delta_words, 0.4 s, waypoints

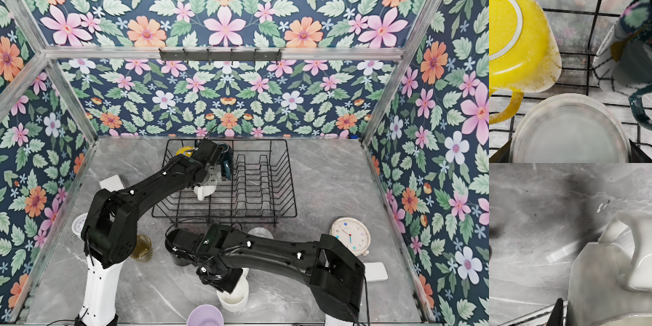R -57 807 241, 0 100 0, 88 0 -47, 13. L -139 802 592, -6 83 56, 100 1 9, 84. Camera 900, 1 78 63, 100 -1 0

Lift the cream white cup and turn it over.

R right 0 tipaway 0 close 13 L left 1 down 6 near 3 tipnear 1 open 11
